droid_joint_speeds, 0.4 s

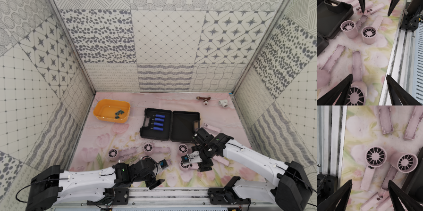R joints 39 70 46 -58 -10 -63, 144 -150 89, -2 22 -98, 98 21 3, 77. L joints -71 57 21 -10 -1 0, 93 48 77, 23 -66 -72, -94 -34 1, 77. Camera -120 62 886, 64 -1 -77, -1 -100 1

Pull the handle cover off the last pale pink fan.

[-0.90, -0.31, -0.39, 0.01, -0.64, -0.54, 0.17, 0.00, 0.65, 0.29, 0.34, 0.00, 0.00, 0.14]
